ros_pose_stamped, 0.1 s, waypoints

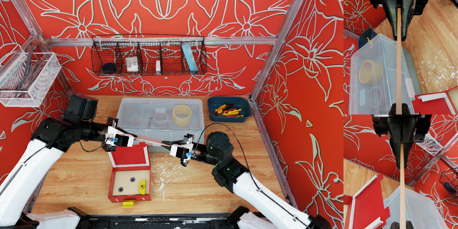R 211 -30 312, 29 96 -1, 77 -23 60, 4. L 226 82 334, 21 -80 -56, -77 22 -60, 4. Camera -132 -56 877, 64 1 -76, 0 -100 -1
right_pose: {position: {x: 0.2112, y: -0.0298, z: 0.3118}, orientation: {x: -0.405, y: -0.582, z: -0.670, w: 0.219}}
right_gripper: {position: 0.0037}
left_pose: {position: {x: 0.2264, y: 0.0817, z: 0.3341}, orientation: {x: 0.427, y: -0.774, z: 0.454, w: 0.117}}
left_gripper: {position: 0.0039}

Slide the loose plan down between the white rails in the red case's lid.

right_pose: {position: {x: 0.2112, y: -0.0298, z: 0.3118}, orientation: {x: -0.407, y: -0.582, z: -0.670, w: 0.216}}
right_gripper: {position: 0.0000}
left_pose: {position: {x: 0.2265, y: 0.0822, z: 0.3333}, orientation: {x: 0.428, y: -0.771, z: 0.455, w: 0.121}}
left_gripper: {position: 0.0296}
